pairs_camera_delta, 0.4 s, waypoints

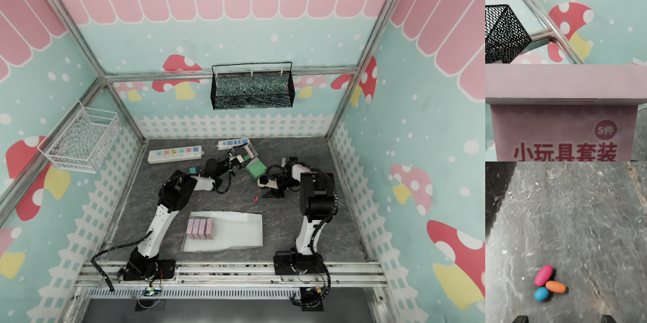R 105 148 974, -73 42 54, -6 -83 56, 43. L 30 -50 963, 85 -53 -7, 53 84 13, 65. Camera 922, -2 -60 -80

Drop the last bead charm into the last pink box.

R: position x=-5 y=+8 z=-9 rotation rx=-3.8 ry=-2.2 rz=+2.0 grip=+1 | L: position x=+0 y=+0 z=+0 rotation rx=+0.1 ry=+0.0 rz=+0.0 grip=-4
